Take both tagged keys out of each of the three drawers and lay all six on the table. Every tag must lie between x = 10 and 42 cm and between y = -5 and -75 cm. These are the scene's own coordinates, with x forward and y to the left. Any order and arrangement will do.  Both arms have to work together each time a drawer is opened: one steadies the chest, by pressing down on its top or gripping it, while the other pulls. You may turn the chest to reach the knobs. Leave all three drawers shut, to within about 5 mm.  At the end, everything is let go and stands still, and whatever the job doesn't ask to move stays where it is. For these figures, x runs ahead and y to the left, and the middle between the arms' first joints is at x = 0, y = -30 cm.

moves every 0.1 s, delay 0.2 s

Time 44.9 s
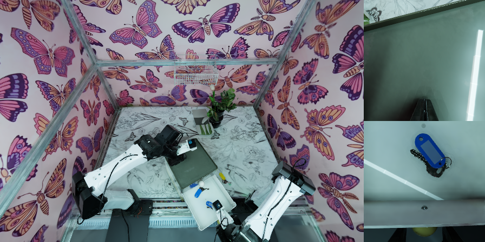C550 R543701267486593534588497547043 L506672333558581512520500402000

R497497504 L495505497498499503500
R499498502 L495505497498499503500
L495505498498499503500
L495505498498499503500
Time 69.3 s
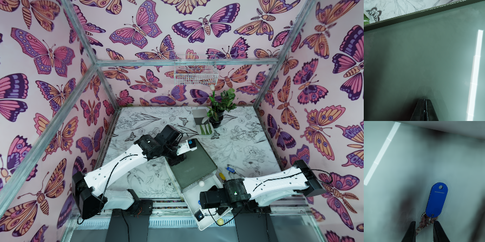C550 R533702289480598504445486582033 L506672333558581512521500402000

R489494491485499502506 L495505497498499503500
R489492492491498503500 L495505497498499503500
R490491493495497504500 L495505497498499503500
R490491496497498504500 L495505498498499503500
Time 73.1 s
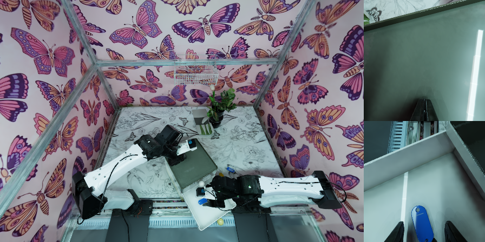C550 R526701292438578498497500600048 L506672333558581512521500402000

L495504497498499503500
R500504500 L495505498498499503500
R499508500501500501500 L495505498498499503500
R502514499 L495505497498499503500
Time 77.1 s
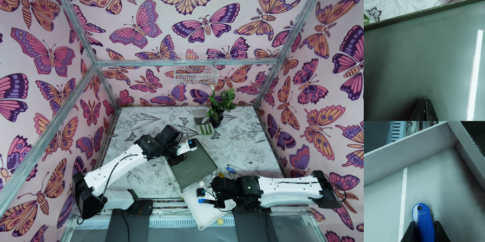C550 R527703292438579499497499600023 L506672333558581512521500402000

L495505498498499503500
L495505497498499503500
L495505497498499503500
L495505497498499503500
L495505497498499503500
L495505497498499503500
L495505497498499503500
L495505498498499503500
L495505498498499503500
L495504497498499503500
L495504497498499503500
L495505497498499503500
L495505497498499503500
L495505497498499503500
L495504497498499503500
L495505497498499503500
L495505497498499503500
L495505498498499503500
L495505498498499503500
L495505497498499503500
L495504497498499503500
R510489505500508496500 L495505497498499503500
R519478511500517492500 L495505497498499503500
R528460516501532494500 L495505497498499503500
R535453520502544496500 L495505497498499503500
R543461524502549497500 L495505498498499503500
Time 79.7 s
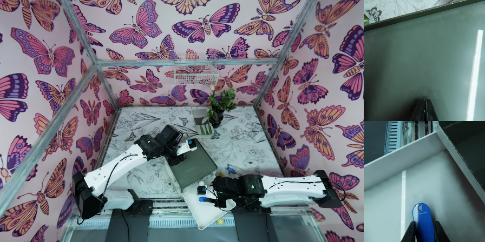C550 R528693293439579506509500600022 L506672333558581512521500402000

R546470532502552497500 L495505498498499503500
R546483537503550496500 L495505497498499503500
R544490538503545496500 L495505497498499503500
R540496536503540496500 L495505497498499503500
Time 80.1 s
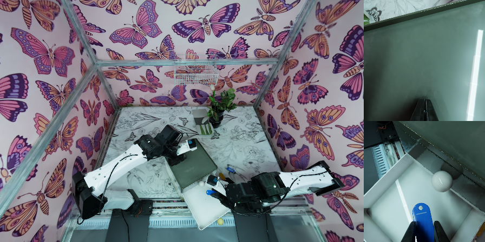C550 R538677297445577531552503586022 L506672333558581512521500402000

R537498534503535496500 L495505497498499503500
R536500540503536497500 L495505497498499503500
R537503546503539497500 L495505497498499503500
R533511555504538498506 L495505497498499503500
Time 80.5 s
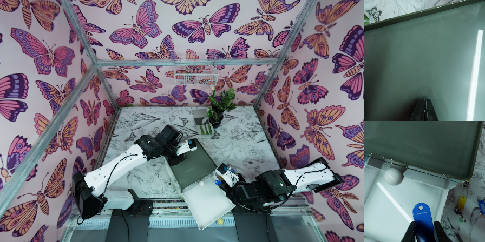C550 R547675306459578547579504562022 L506672333558581512521500402000

R527517556504532499500 L495504497498499503500
R520528560505526500500 L495505497498499503500
R512535560505519500500 L495505497498499503500
R507541561505515501500 L495504498498499503500
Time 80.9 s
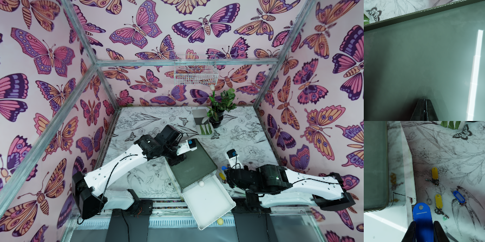C550 R557679322480577561596504526022 L506672333558581512521500402000

R504543563505513503500 L495505498498499503500
R505545564505513502500 L495505497498499503500
R506546565505514502500 L495505497498499503500
R506544560504513502500 L495505497498499503500
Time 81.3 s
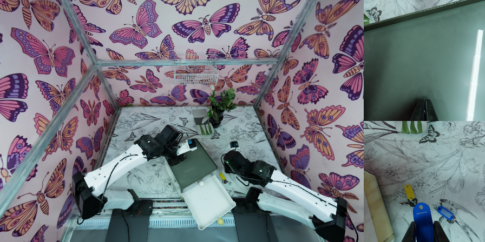C550 R565696343500577564600502498022 L506672333558581512521500402000

R508541556505514502500 L495505497498499503500
R507537546504511502500 L495505497498499503500
R507533539505510502500 L495505497498499503500
R506532525503506501500 L495505498498499503500
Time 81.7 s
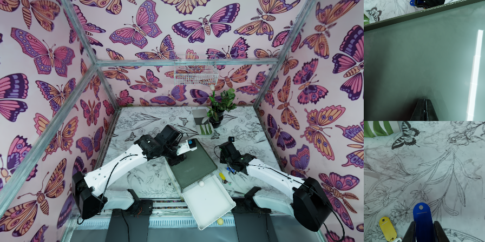C550 R568711359511578562598500481022 L506672333558581512521500402000

R506534513501503500500 L495505497498499503500
R506529502500501499500 L495505497498499503500
R506525497499500498500 L495505497498499503500
R505517495499500498514 L495505497498499503500
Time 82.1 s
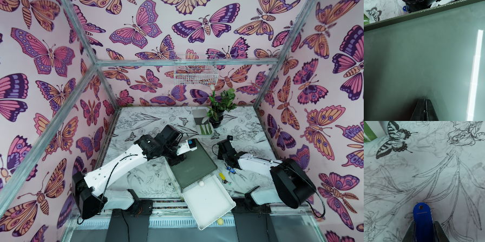C550 R569720363514578561597501477021 L506672333558581512521500402000

R506513495498500497514 L495505497498499503500
R506510494498500497509 L495505497498499503500
R507510494497500497500 L495505498498499503500
R507510493497500497500 L495505497498499503500
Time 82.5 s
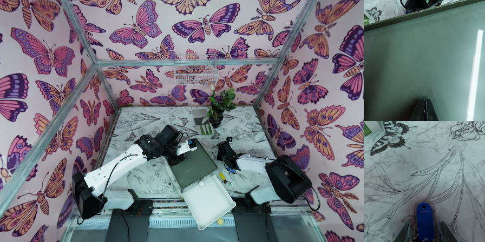C550 R569721364514577562597501477034 L506672333558581512521500402000

R507510493497500497500 L495505497498499503500
R507510493497500497500 L495505497498499503500
R507510494497500497500 L495505498498499503500
R505507496 L495505497498499503500
R503503498 L495504497498499503500
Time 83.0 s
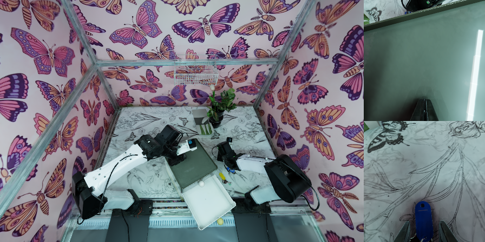C550 R570723362514578560597500477034 L506672333558581512521500402000

L495504497498499503500
L495505498498499503500
L495505497498499503500
L495505497498499503500
L495505497498499503500
R506487491496501497500 L495505497498499503500
R510476482492501495500 L495505497498499503500
R509456476492502495500 L495505497498499503500
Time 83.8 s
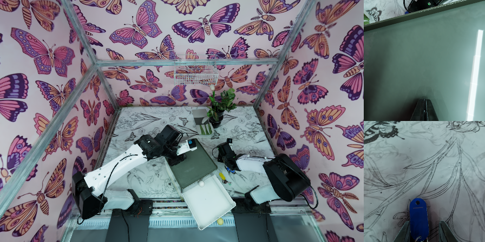C550 R572723360516580558597497477034 L506672333558581512521500402000

R506444474494502497500 L495505498498499503500
R503441461494500498500 L495505498498499503500
R501444448492498499500 L495505497498499503500
R498454434490495501507 L495504497498499503500
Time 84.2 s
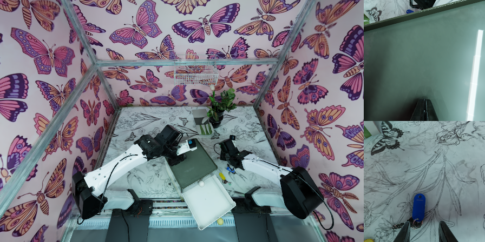C550 R571704355515579559598497478034 L506672333558581512521500402000

R496463427489493503507 L495505497498499503500
R495476422488491505508 L495505497498499503500
R495483421488491505505 L495505497498499503500
R495487426489492506507 L495505497498499503500
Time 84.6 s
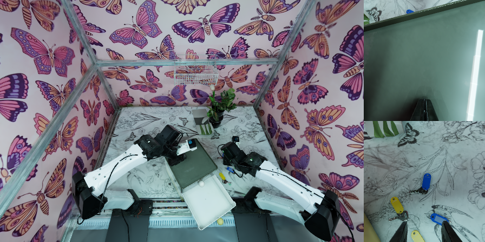C550 R565691339504581558600502490042 L506672333558581512521500402000

R496487433491493506505 L495504498498499503500
R498487442492496506506 L495505497498499503500
R499487448493498506500 L495505497498499503500
R498486450494498507506 L495505497498499503500
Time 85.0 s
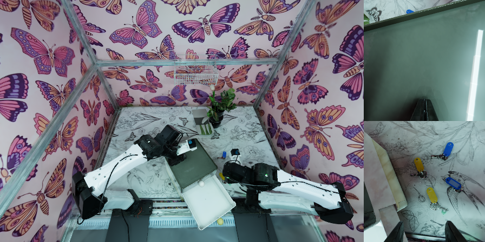C550 R557686315484585550599512512050 L506672333558581512521500402000

R496486450494498507505 L495505497498499503500
R492485444493495507507 L495505497498499503500
R489484440492493507505 L495505497498499503500
R488489435493490505507 L495505498498499503500
